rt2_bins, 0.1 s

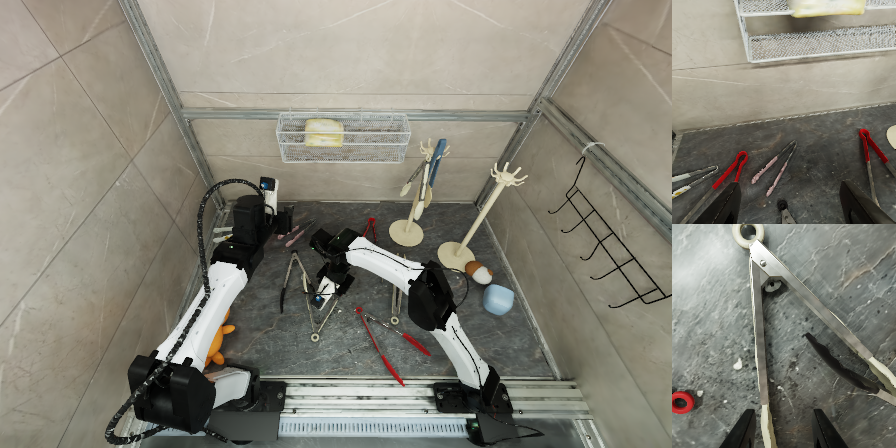R 277 84 74, -14 18 -97, 52 85 8, 38. L 412 230 327, 92 -16 -36, -17 -98 0, 66. Camera -114 72 885, 64 0 -77, 1 -100 1

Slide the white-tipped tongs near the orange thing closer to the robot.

0 128 129 128 128 128 128 149 128 128 128 128 128 128 74
